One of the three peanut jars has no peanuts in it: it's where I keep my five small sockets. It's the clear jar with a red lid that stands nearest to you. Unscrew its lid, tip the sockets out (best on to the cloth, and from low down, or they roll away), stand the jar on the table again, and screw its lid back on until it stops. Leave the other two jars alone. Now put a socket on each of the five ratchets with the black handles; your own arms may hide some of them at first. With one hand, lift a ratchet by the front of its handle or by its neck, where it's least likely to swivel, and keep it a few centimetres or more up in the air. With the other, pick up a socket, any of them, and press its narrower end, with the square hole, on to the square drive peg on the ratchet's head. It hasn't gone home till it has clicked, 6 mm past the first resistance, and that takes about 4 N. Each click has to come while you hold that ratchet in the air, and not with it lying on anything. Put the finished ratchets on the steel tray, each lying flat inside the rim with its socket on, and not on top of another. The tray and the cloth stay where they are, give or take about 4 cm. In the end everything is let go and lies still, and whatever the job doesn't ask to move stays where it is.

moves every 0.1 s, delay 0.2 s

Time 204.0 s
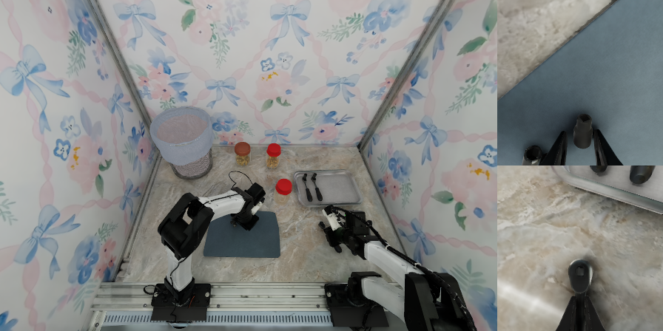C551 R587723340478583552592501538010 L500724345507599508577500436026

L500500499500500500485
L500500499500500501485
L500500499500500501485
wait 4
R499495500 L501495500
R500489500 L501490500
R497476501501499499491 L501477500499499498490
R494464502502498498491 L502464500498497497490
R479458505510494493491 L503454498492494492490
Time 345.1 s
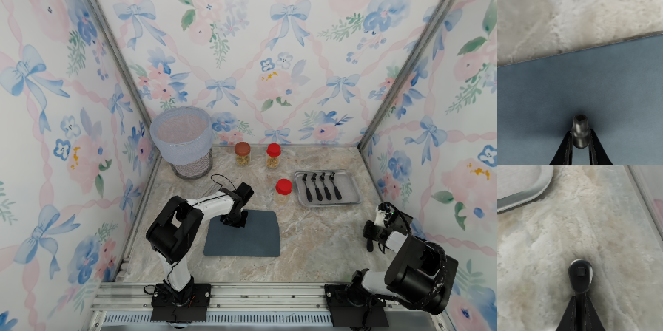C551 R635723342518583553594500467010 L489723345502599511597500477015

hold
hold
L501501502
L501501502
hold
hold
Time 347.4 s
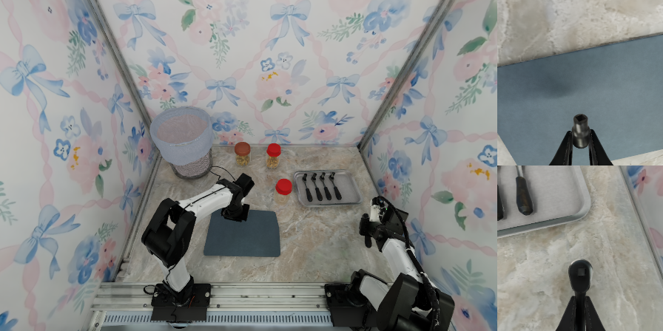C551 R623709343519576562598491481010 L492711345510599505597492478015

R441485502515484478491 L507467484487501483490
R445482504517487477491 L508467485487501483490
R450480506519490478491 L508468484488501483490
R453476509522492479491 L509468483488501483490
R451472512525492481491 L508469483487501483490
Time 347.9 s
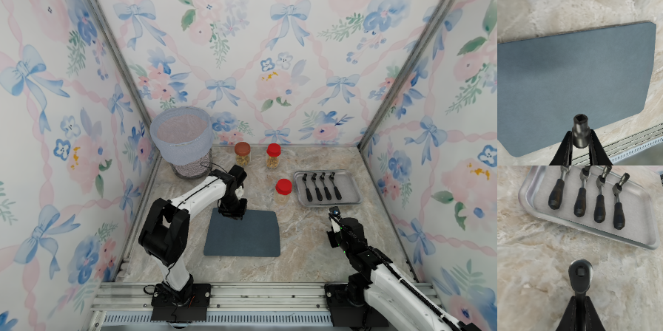C551 R589710340507565576592466520010 L494703342526596490595472484015

R445469514527491483491 L508468484487501483490
R438465515527488485491 L508468485487501483490
R432460517528486487491 L508470484487501483490
R427454518528484490491 L509471483486501483490
R423453517527483491491 L509472483485501483490
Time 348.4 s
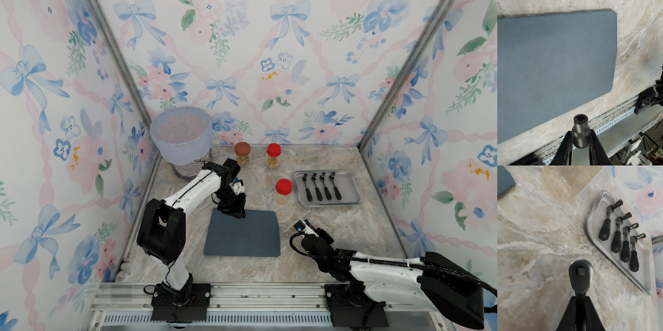C551 R566712338502551586565434537010 L497693339543587478588454490015

R424456514525483491491 L509473484485500483490
R424459512523483490491 L509474484485500483490
R433461510520485492491 L511481484487500485490
R442464508517487494491 L513486485490500487490
R458468506514491497491 L517497486493500490490
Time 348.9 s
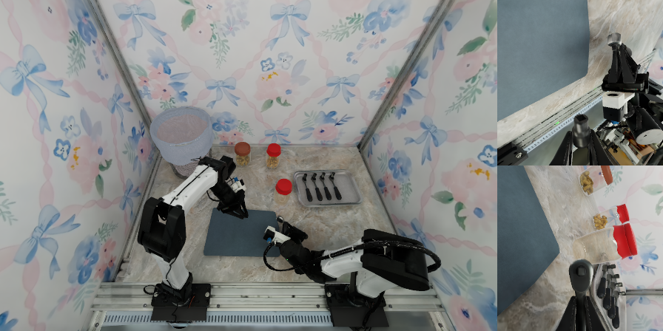C551 R538706341484533593537415536010 L500685336557575467579439499015

R468474505511494498491 L519506485495501493490
R478479503508496501491 L521513485496500495490
R485482503505498503491 L521514488497500496490
R489483503504499505491 L519512494499499496490
R490485502503499505491 L518510498499498496490
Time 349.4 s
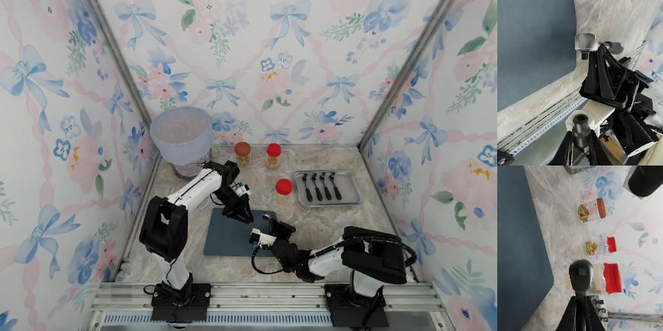C551 R526702342476524594525408530010 L506687331562569461575434502015

R489485502503500506491 L515509502499498496490
R490484502503500506491 L513509505498499496490
R491486502503500506491 L509507505498499497490
R496491501502500504491 L508504503498500497490
R499496501 L506499501499500497490
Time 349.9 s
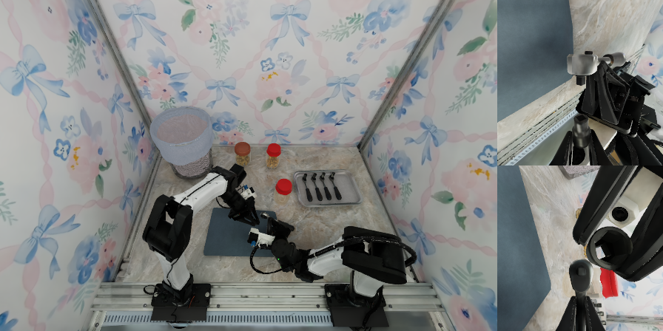C551 R524699343475522594526408529010 L511692332563568462574433503015

L505496499499500496490
L505495499499500496490
L504495498499500497490
L504495498499500497490
L503496498499501497490
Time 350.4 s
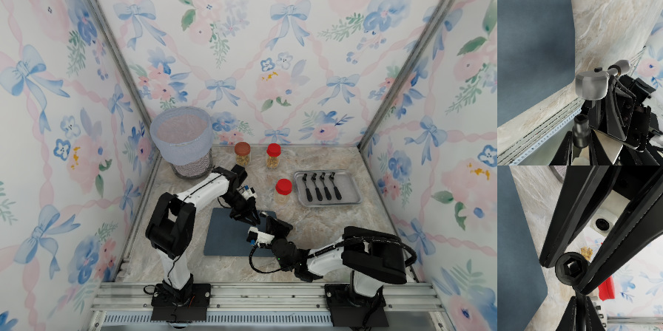C551 R523698343474520595529408527010 L512693333563568462574433504015

L502497499
L501498499
hold
hold
hold
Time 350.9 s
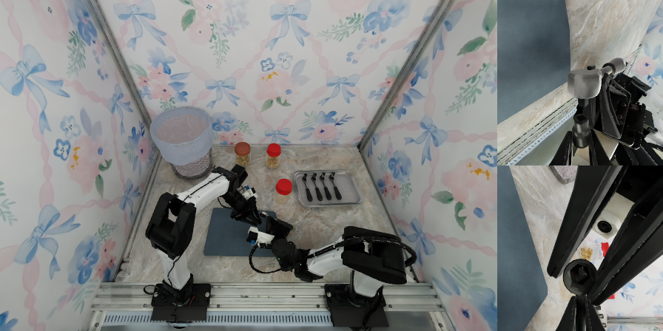C551 R523698343474520595529408527010 L513692332565566461573431505015

hold
R501500500499500498491 L500501500501501502490
R501499500499499495491 L500501499501501504490
R501498501497497492491 L499501499502502507490
R502496501497496490491 L498503499503503511490
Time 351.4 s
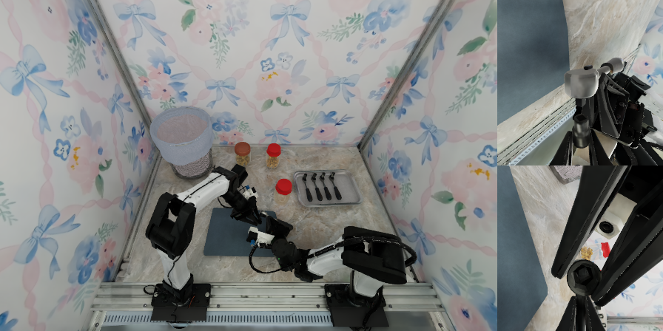C551 R523698343474520594528408527010 L513692333565566462572431503015

R500494500496494490491 L496505500504503513490
R500495501495494489491 L495507499504503514490
R500498500495493487491 L493508499504502515490
R501499500494493487491 L493508500503502516490
R501501499495494489491 L493507502503501514490
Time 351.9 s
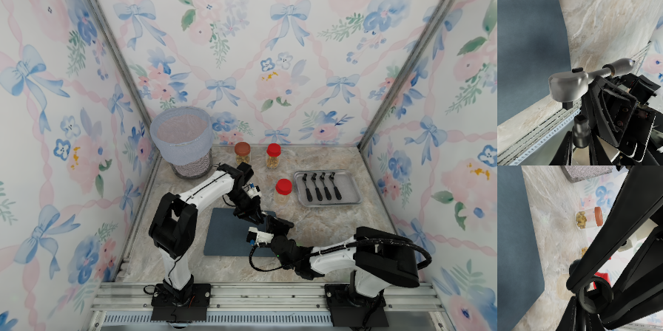C551 R523696343473526593517407531010 L514691332558572462577436496015

R501501499496495491491 L494508503502500512490
R501501499497496494491 L493508504501499510490
R501499499498497496491 L494508504500498508490
R500497500 L494507504500498506490
R499495500 L495505502500498505490
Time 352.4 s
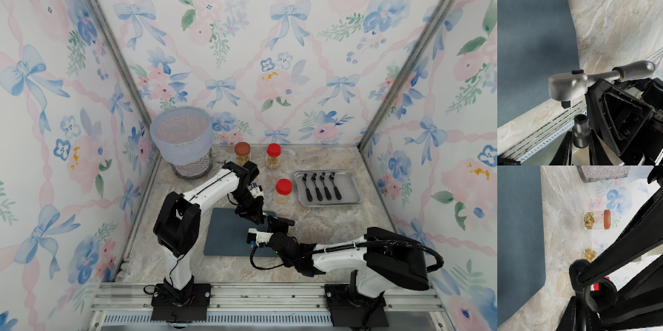C551 R524697343472533590504407536010 L515691333549579462582444491015

R499495501 L495504502500498505490
R500496501 L495504502500498504490
L495504502500498504490
L496504501500498504490
L496503500500498503490
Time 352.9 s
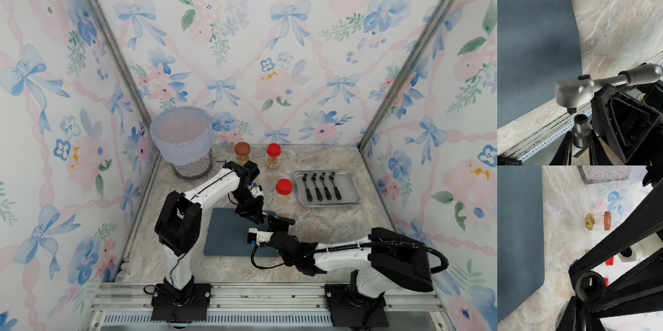C551 R524696343471534589503407537010 L514692334548580463583446491015

L497502500
L498502499
hold
hold
hold
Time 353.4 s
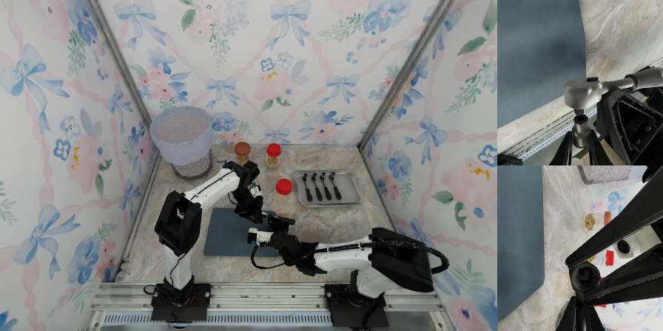C551 R524696343471534589503407537010 L513693334546581464585448493015

hold
hold
L501498501
L501498501
L501498501
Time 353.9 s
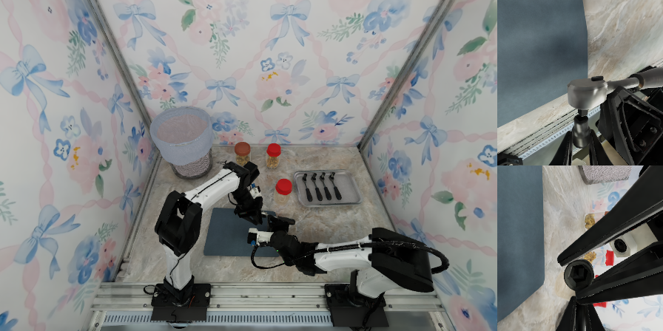C551 R524696343471534589503407537010 L513693334545581463586449493015

L501498501
L501498502
L501498502
L501499503
L502499503
L502499503
L503500504
L503500505
L503500505
L503500506
L503501505
L503502505
L503502505
L503502505
L503502505
L502503504
L501503503
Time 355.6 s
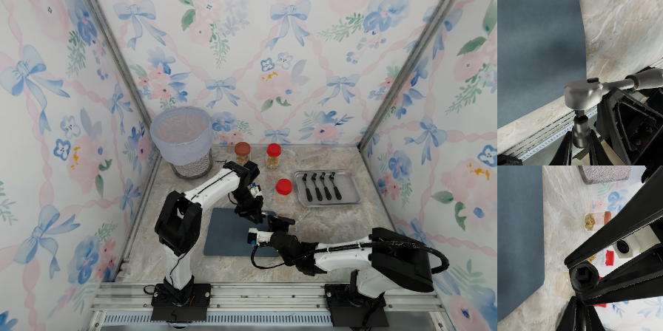C551 R524696343471534589503407537010 L514693334546581464585448493015

L501501502
hold
hold
R498500499
R498500499
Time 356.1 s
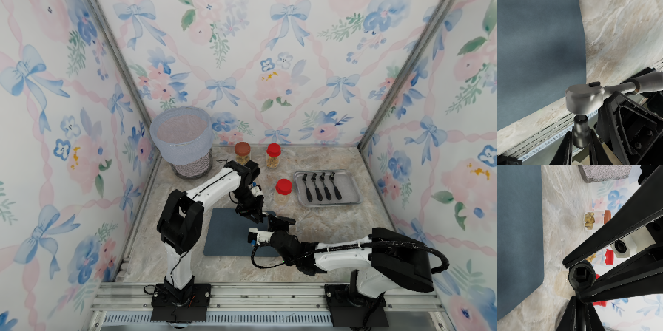C551 R524696343472534590503407536010 L514694335546581463585449493015

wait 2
L500500501
L500501501
L500501502
hold
L500501502
L501501503
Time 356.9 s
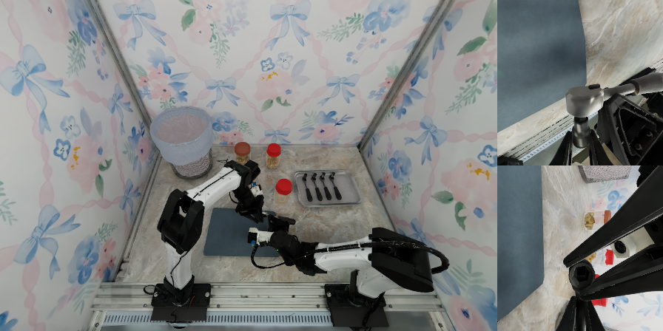C551 R524696343472534590503407537010 L514694335546581463585448492015

L501501504
L501501505
L501502506
L503502511504500499490
L505503516507499498490
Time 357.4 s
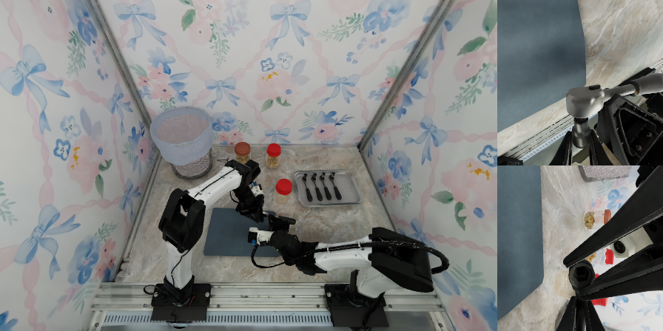C551 R524696343472534590503407537010 L514694336546581463585448493015

L506503519509499497490
L508503524511499496490
R498500499 L507503523511499496490
R498500498 L508503525512499496490
R498501498 L508503525512499496490
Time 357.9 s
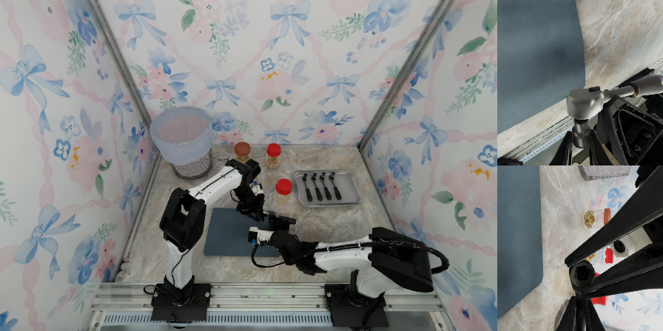C551 R525696344473534590503407536010 L515694337546581464585448492015

R498501498 L509503528513498496490
R497501498 L508503528513498496490
R497501498 L509503531514498496490
R497501498 L510504533516498496490
R497501498 L511504536517498495490
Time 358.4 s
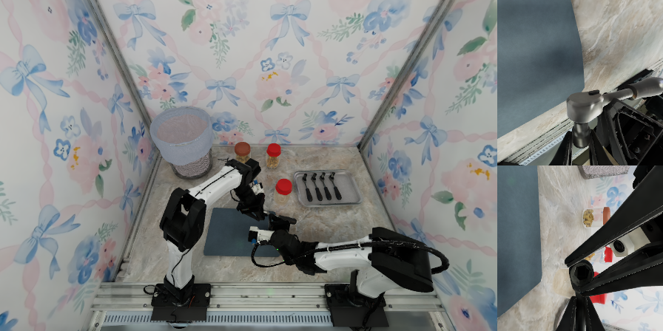C551 R525696344474534590504407536010 L515694338547581464584447491015

R497501498 L511504535517498495490
R496501498 L511503535516498495490
R496501497 L510504534516498495490
R496501497 L510504534516498496490
R495501497 L510503534516497496490
R495501497 L510503534516497496490
R495501497 L510503534516497496490
R495501497 L509503534516497496490
R495501497499497501491 L507503527512498497490
R495501497 L504502520509498498490
R495501497 L501502512506498500490
R495501497 L498501505503499501490
R495501497499497501491 L496501498500499503490
R496501497 L494500492497499503490
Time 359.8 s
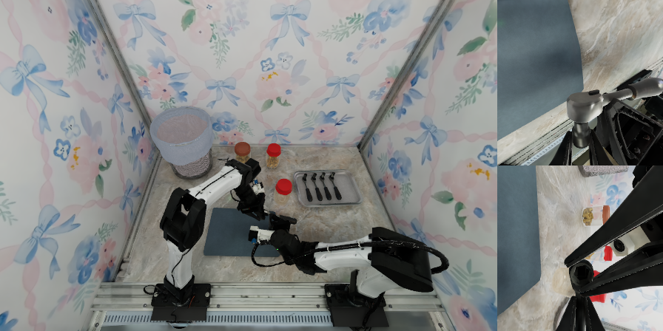C551 R526696344474533591504407535010 L516694338548580465584446491015

R498500498 L496500494498500502518
L498500496499500501518
R502500502 L500500498500500500515
R508501505500504498491 L499500497
R510502505500505497491 L499500497
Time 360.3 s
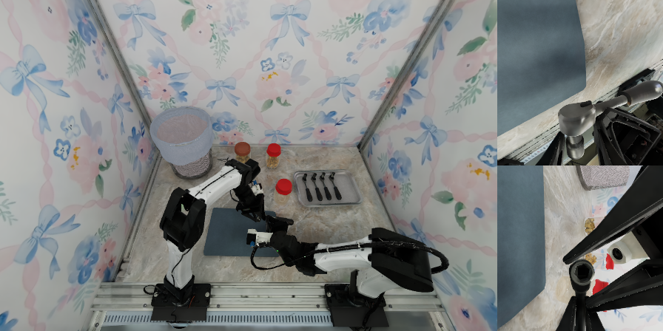C551 R522696342467534588504407537010 L515694337546581463585448492031

R509502504500504497491 L499500497
R508502503500504497491 L499500497
R508502503500503497491 L499500497
R506501503501503498491 L497495499
R504500502 L495490502
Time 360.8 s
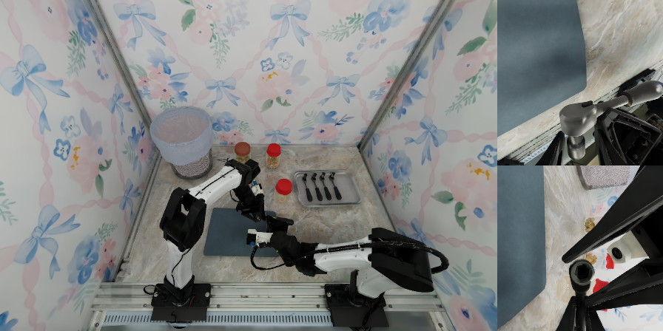C551 R522696342469534588504407537010 L514695337546581463585448492031

R509500502499503501491 L489481506
R516501502497505504491 L484472510501500500500
R536502504493510510491 L477472511507500501500
R553503505489515515491 L472477507510501503500
R571509505485520520491 L468487500516502506500
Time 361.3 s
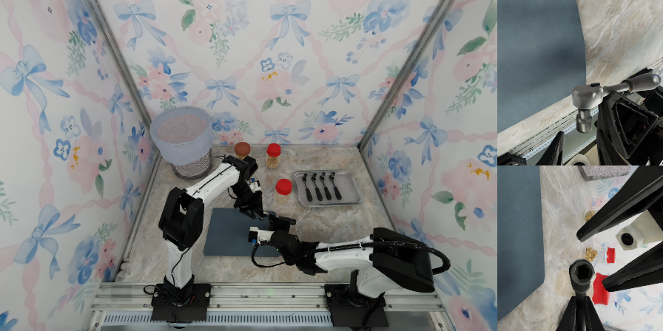C551 R526696344473535590507408538010 L512691340547581464585447492031

R578514504481522523491 L466493498521502507500
R578520501479521524491 L465500499524502508500
R575524499477520524491 L467503506527502507500
R571527497477518524491 L469504511528501507500
R567529496476517524491 L470504513529501507500
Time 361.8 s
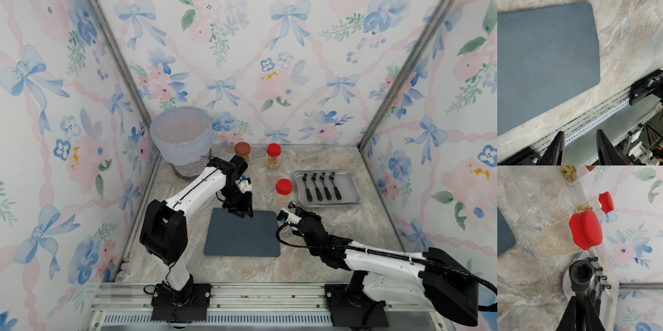C551 R556692350491541591547421540010 L501687337542588479587454482031

R564530494475515525491 L471503515530501507500
R559529494475513526491 L471502516531501507500
R549525501477511527491 L470501517531501507500
R539516511481509528491 L470500517531501507500
R526510534486507527491 L470499518532500507500
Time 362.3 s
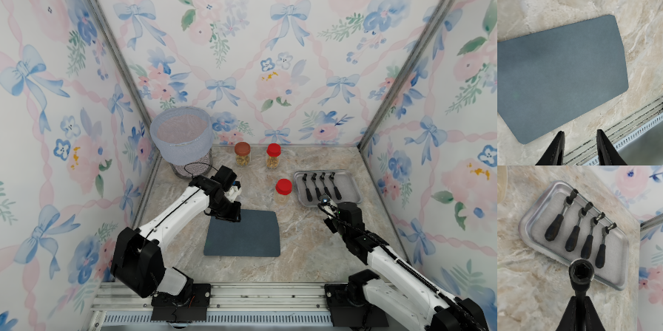C551 R593698353509561578581449530010 L489691335535594505589469468031

R519510550489506526491 L470498518532500507500
R513510562491505524491 L471497519531500507500
R512505567495505522491 L473495519530500507500
R513503568496507520491 L480494519525500506500
R514506565495508519491 L485492518520500504500
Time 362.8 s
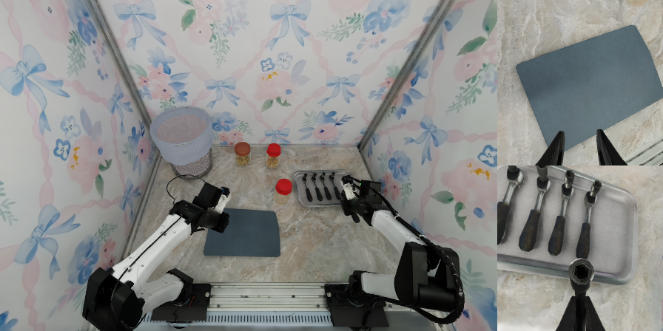C551 R610704368506579561596479518010 L478694335529590533590486459031

R512513556494506516491 L492491518515499503500
R511518548494504515491 L495491516511499502500
R507524536495501512491 L497492514508499501500
R504527529496499509491 L498492512507499501500
R498529519497498507491 L498493511506498501500
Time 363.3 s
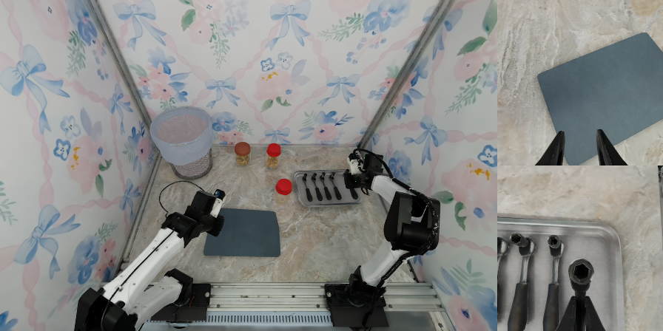C551 R621706396502581558600493506010 L474694337526585546590496456031

R495530514498497506491 L498493510505498501500
R493528509499497506491 L498494508505499500500
R492526509501496505491 L499495506503499500500
R492520508502496505491 L499496504
R492517507502496505491 L500498502
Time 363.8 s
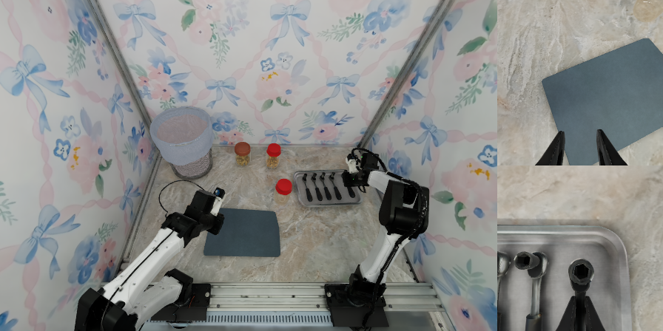C551 R624716401501584554600497504010 L473693339525583550590498457031

R491515504502496505491
R491514502501497505491
R491513500500497505491
R490513498499497505491
R490514497499496505491
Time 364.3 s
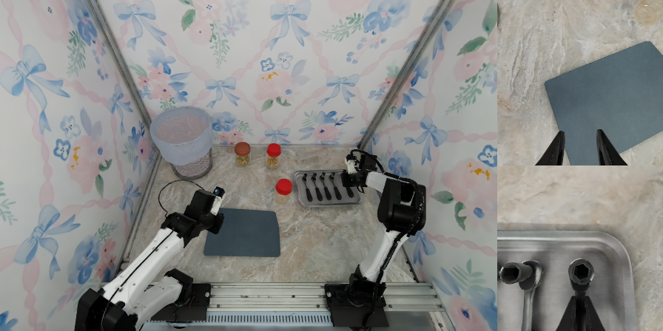C551 R624719404501583556600496504010 L473693339525582551590499457031

R490514497499496505491
R490514497499496505491
R491514495498497504491
R493510496498498503491
R496504498
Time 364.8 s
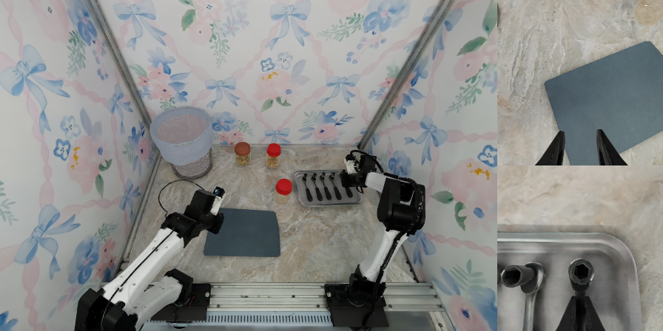C551 R623720404498583556600499506010 L473693339525582551590499457031

R498500500
hold
hold
hold
hold
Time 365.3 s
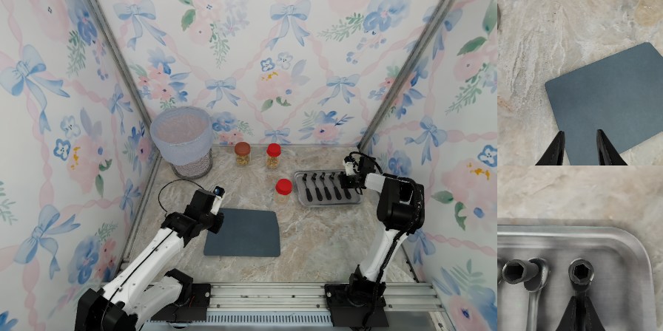C551 R622722403495583556600501507010 L473692340525582551590499457031

R500500499500500500517
R500500499500500500517
R500500499500500500514
hold
R500501498
R500501498
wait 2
R500496498
R500491497
R500481492
R500470488
R497455477
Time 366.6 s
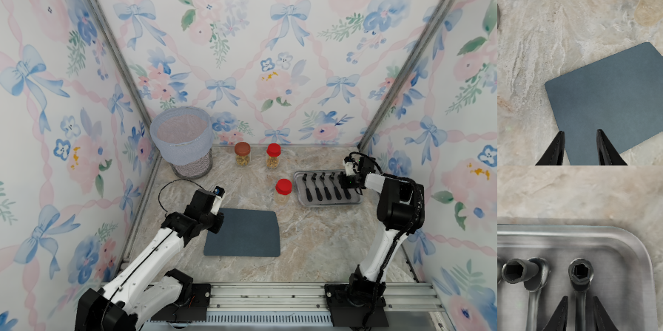C551 R622722403495583555600501507025 L473692340525582551590499457031

R495445469
R489443455
R486446446
R485455444
R486462447
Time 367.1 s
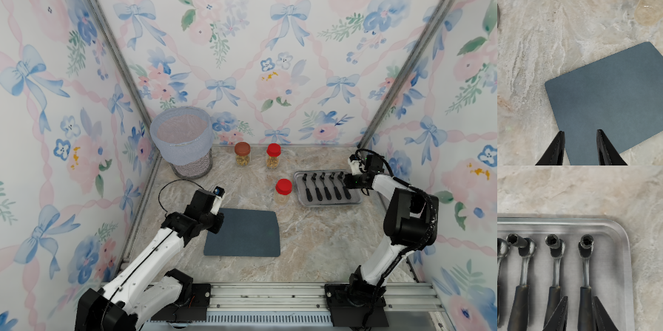C551 R620707392496582557600501506025 L473692340525582551590499457031

R490473459
R492482467497499500500
R495492479496499500500
R497497486497500500500
R498498492
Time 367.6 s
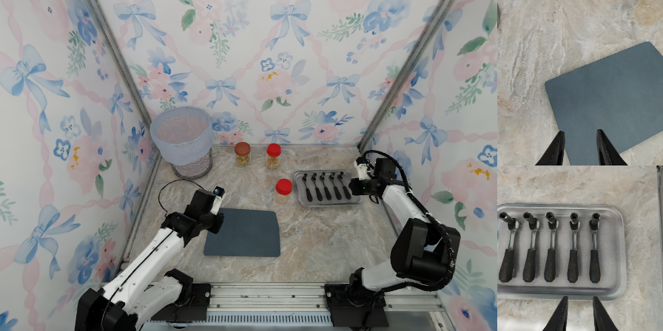C551 R616693377496582558600501507025 L473692340525582551590499457031

R499497495
R500495496
R500495496
R500495497
R500496498
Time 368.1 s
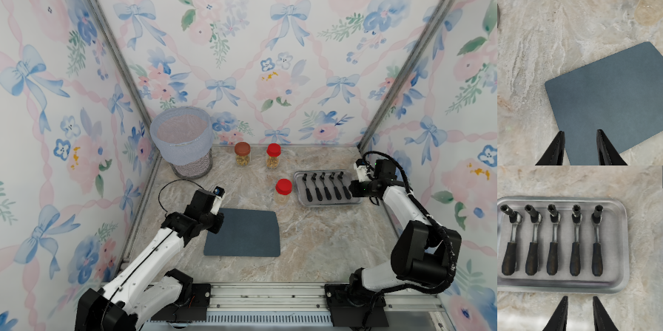C551 R615693375495583556600501507025 L473692340525582551590499457031

hold
hold
hold
hold
hold
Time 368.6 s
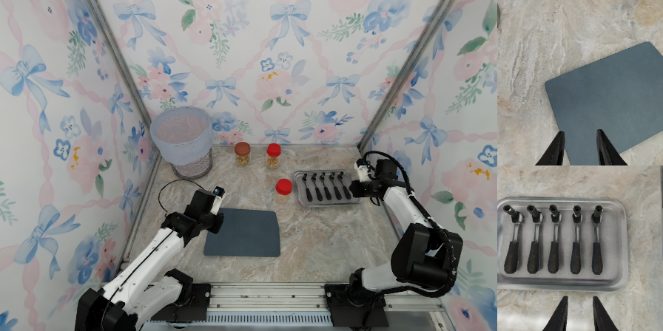C551 R615692374495583556600501507025 L473692340525582551590499457031

hold
hold
hold
hold
hold
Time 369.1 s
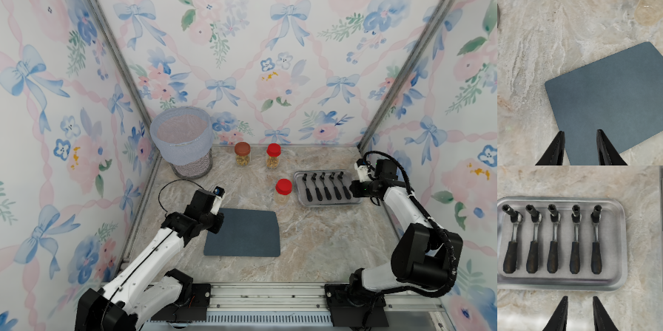C551 R615692374496583556600501506025 L473692340525582551590499457031

hold
hold
hold
hold
hold
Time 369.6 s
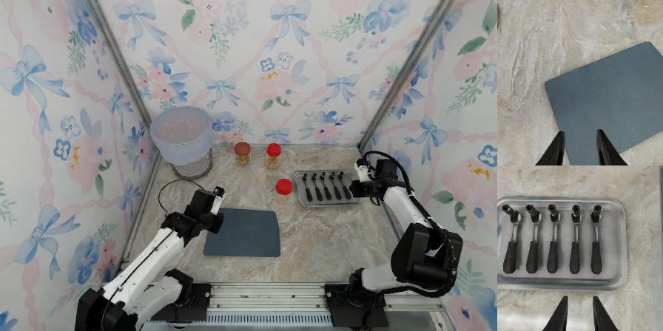C551 R615692374496583556600501506025 L473692340525582551590499457031

done
